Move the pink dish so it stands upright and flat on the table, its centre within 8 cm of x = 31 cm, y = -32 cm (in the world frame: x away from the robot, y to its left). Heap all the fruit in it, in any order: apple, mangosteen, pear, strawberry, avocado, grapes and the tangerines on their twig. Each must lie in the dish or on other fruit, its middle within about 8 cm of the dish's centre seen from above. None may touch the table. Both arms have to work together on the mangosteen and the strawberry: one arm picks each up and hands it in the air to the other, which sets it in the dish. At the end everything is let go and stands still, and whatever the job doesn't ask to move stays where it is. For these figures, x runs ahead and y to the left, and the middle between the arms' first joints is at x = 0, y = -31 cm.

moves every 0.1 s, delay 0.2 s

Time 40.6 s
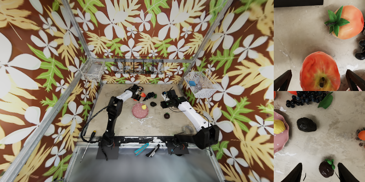C550 R570682357488591541596500529065 L497712399518592535590499455095

L501500503
L501495503
L501495503
L501497501
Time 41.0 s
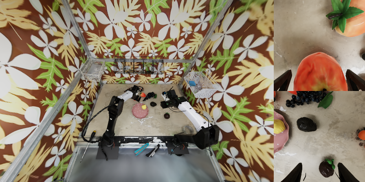C550 R570682357488591540596500529065 L497715399517593533590499456095

hold
hold
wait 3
L500499500500500500460
L500499500500500500460
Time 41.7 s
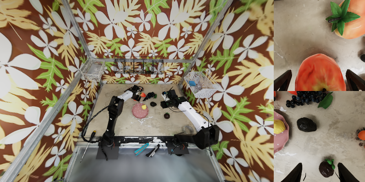C550 R570682357488591541596500529065 L498715399518592534590499456095

L500499500500500500460
L500499500500500500460
L500499500500500500460
L500499500500500500460
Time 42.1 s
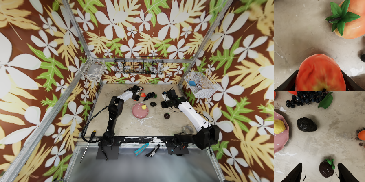C550 R570682357488591541596500529065 L498715399518592534590499456066

R506505489499503501500 L500489499
R512510478498507501500 L499480499
R521517459497512502500 L499463489500504500490
R529523446496517503500 L499450479499507500490
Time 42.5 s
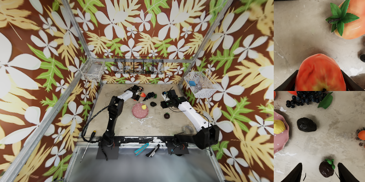C550 R570683355488591541596500527065 L498713400518592534590499456066

R531525444495519503500 L499452462498522501490
R529525447494519503500 L502456452499536502490
R523523457494516502500 L505473444499547501490
R520522463494513502500 L505493437498553502490
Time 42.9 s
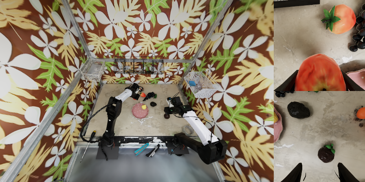C550 R578687341491591541599504513065 L497703395520593532586499449066

R513517475495508501500 L510512437498552501490
R507513485496505500500 L515521440499549499490
R502510491496502500500 L522526458501536498490
R501510494497501500500 L526527476503523496490
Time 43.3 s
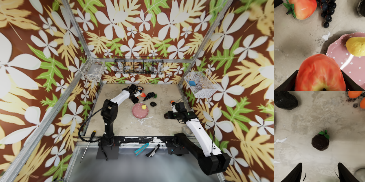C550 R584690332494591540600507500065 L498702377530594516551498414066

R502510494497500499500 L524521493504513495490
R501510494497500499500 L519521499503508496490
R501507495 L512517500501505498490
R501503498 L506516496499504499490
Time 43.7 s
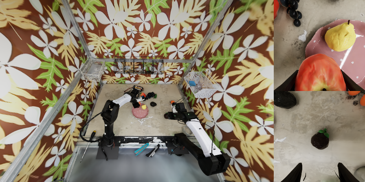C550 R584692331494592538600507499065 L505707372535593514536500407066

L503512493498504499490
L501510492497503500490
L501511491497503500490
L500511491497503500490
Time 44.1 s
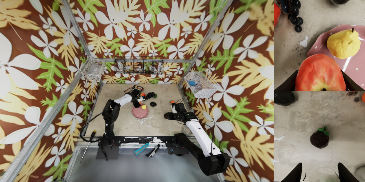C550 R584692330494592538600506499065 L506708374536592515535501406066

L500510492497503500490
L501507494498502500490
L502503497
L501501498
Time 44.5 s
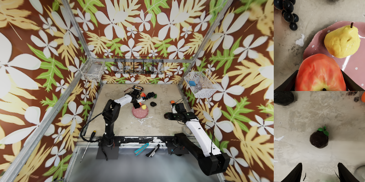C550 R584693330495593538600506499065 L506711372536592512533499406066

hold
hold
hold
R500500500500500500521 L499499501500500500514
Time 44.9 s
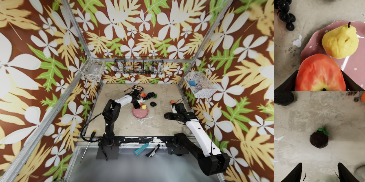C550 R584693330495593538600506499065 L506711371537592511532499405066

R500500500500500500521 L499499500500500500512
R500500500500500500512 L499499500500500500511
hold
hold
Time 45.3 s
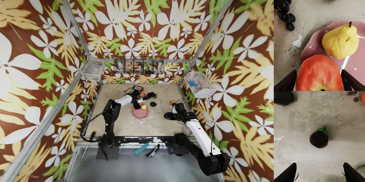C550 R584693330495592538600506499086 L506711371537592511532499405077

hold
R499509503 L496488499
R499518507 L493476497
R498530514 L489454492496495496500
R496535522 L488430488494490491500
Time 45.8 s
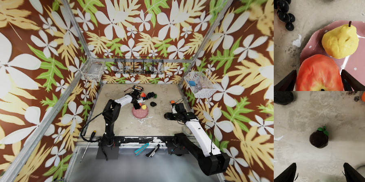C550 R584695330495593536600506499086 L506712370536593510532498405077

R496535526503500501500 L489415486486478480500
R495533529505500501500 L490415482477467472500
R495526528506500501500 L493425475466461468500
R495519528508500502500 L496433471459461467500
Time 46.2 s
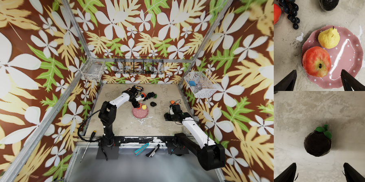C550 R584709332496595531600505498086 L502692367548588508544484412077

R496513525507500502500 L500439471458465469500
R497510520506500501500 L501441472460469471500
R497505515505499501500 L501449476465476475500
R497501511504500501500 L500457479470481479500
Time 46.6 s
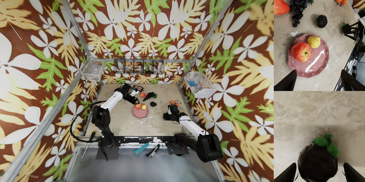C550 R583715337495594534600505499086 L500675362570572501560442445077

R498500508503500501500 L500471485478488486500
R498500505 L500482489486493492500
R499501504 L500488493492496495500
R499501503 L499490495496497497500
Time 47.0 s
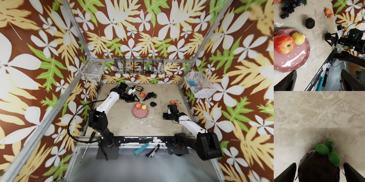C550 R583716339495593537600506499086 L501667358580560497556423469077

R499501502 L498491496498497498500
L497492496
L498492497
L498494499
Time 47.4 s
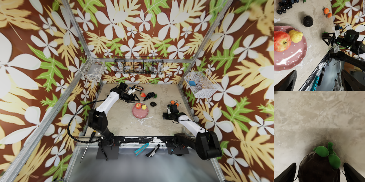C550 R583716340495592538600506499086 L501666356581559496556421474077

L499498501
hold
hold
hold
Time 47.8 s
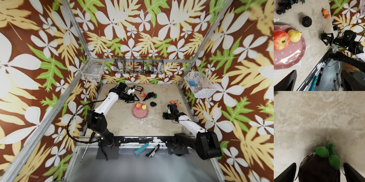C550 R583716340495592538600506499086 L501664356582558497555421474077

hold
R500501500500499500460 L500501501500501500513
R500500500500499500460 L500501501500501500513
R500500500500499500460 L500501501500501500507
R499500500500500500460
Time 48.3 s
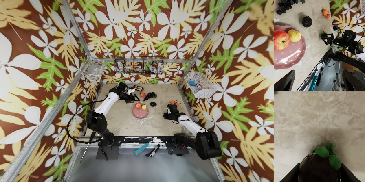C550 R582716340495592538600506499063 L500664356582558497555421474086

R500500500500500500460
R500500500500500500460
R500488500
R500477499
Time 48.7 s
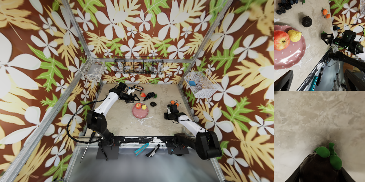C550 R582716340495593538600506499057 L500664356582558497555421474090

R490456502503497502490
R480437507506494504490 L501498501
R460437515516483511490
R445448516523473518490
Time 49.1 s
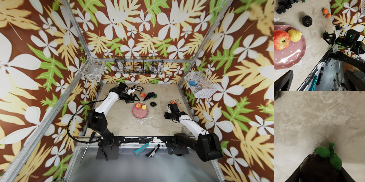C550 R581707341493592540600507501057 L500665356582558496555421474090

R436463516528465520490
R429467521534460521490
R425464526539457520490
R423457530545456520490
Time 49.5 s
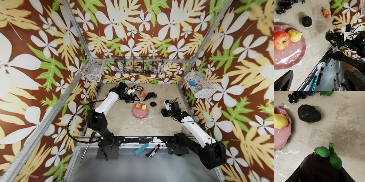C550 R565696345466578553593520530057 L500665356582558497555421474090

R424452532549456519490
R425448531551457518490
R433446526550462517490
R440445521549466516490
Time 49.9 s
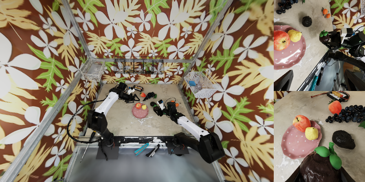C550 R547694352436555554573520566057 L500665356582558497555421474090

R452446515544472514490
R461449512539477512490
R474453508530484509490 L513502505
R483461505522490507490 L526504509
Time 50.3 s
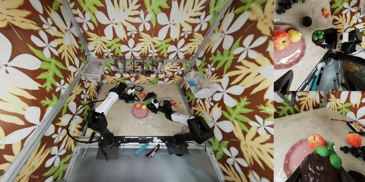C550 R531689359416530545548502588057 L500665356582558497555421474090

R490471501515494504490 L532506513
R492479501510496503490 L534508513
R493482501508497502490 L520506512501497502500
R494483502507497502490 L509504510501496502500
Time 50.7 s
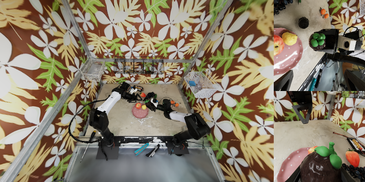C550 R527683360411519541540490591057 L509666358582556494553420473090

R496486502506498502490 L502502508502496502500
R498491501504499501490 L500502506502497502500
R499497500 L500503505502498502500
L500503504
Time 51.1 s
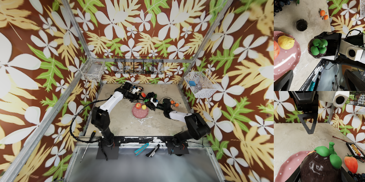C550 R526679361410515540538485591057 L511666360583556496553419474090

L500503503
L500502501
hold
hold
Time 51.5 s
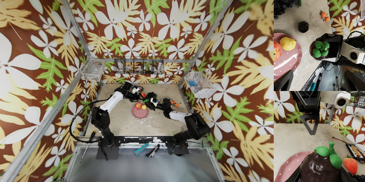C550 R526679361410515540538484591057 L511667361582557498555421474090

hold
L509507499
L518513499
L529522499
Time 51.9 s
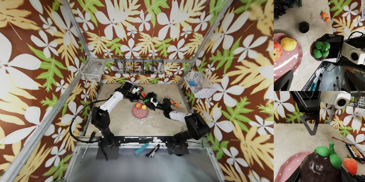C550 R526678361410515540538484591057 L511667361582558498555421474090

L534531499
L532532502498498501500
L528528504
L521520506
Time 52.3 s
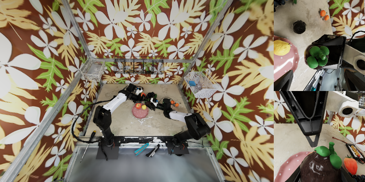C550 R526678361410515540538484591057 L521672359581558496555421472090

L515515506
L508511504
L503509503
L500508501
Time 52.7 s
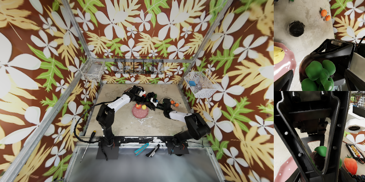C550 R526678361410515540538484591057 L528677360582558498555421473090

L499509500
L498509499
L498509499
L498508499
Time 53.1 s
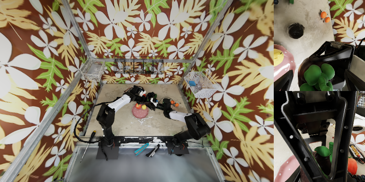C550 R526678361410515540538484591057 L529677360582557499555421473090

L499505500
L499503500
hold
hold
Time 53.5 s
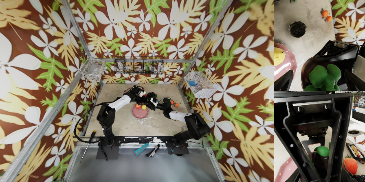C550 R526679361410515540538484591057 L528679360581558498556421474090

hold
hold
L500499500500500499460
L500499500500500499460
L500499500500500500460
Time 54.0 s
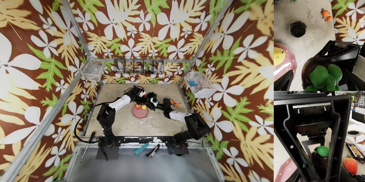C550 R526679361410515540538484591057 L528679360581558498556421474072

L500499499500500500460
L500499500500500500460
L500499500500500500460
L500499500500500500460
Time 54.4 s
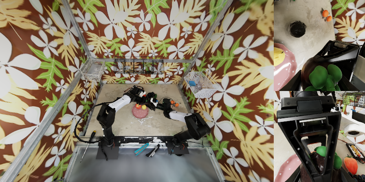C550 R526679361410515540538484591057 L529679360582558498555421474055

hold
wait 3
R500499500500500501522
R500499500500500501522
R500499500500500500520
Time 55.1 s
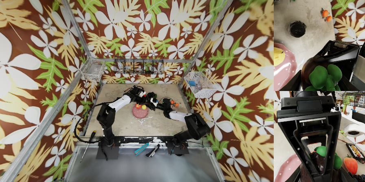C550 R526679361410515540538484591057 L529679360582558498555421474055

hold
hold
hold
R511501495
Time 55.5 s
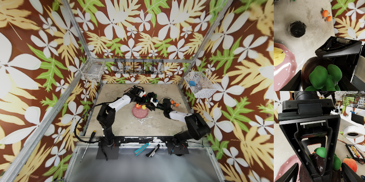C550 R526678361409514540538484591078 L529679360582558498555421474055

R522499491
R541500486494502500500 L489499499499500504490
R556507482488503500500 L479500497498499507490
R550516485470509501500 L481512488498498522490
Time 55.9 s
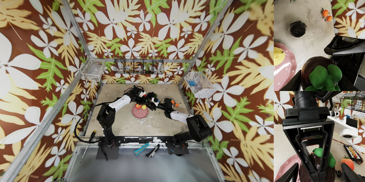C550 R529675361410513542539483590078 L528679360581558497556421474055

R536522487454513503500 L485523482499496534490
R522528490441518506500 L491532477502497546490
R520528496436524506500 L493545471503499555490
R522529501434531505500 L488561475505499557490
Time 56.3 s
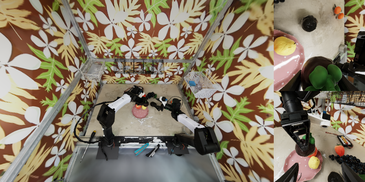C550 R545673358415521549551507586078 L526682356565576499574437477055

R524531502434535503500 L479568482507499557490
R525532501436539502500 L476565496507497542490
R525533499437542500500 L480557509506497527490
R525537499439545497500 L485541514505497514490
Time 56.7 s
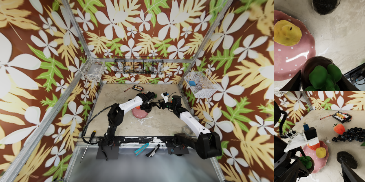C550 R551673361430545555571550550078 L529701347520598501593481469055

R527538499441548495500 L489531517504497507490
R529537498445551491500 L492521513502497504490
R531535496449553488500 L493514509501498504490
R533533495454555484500 L492510505500498504490
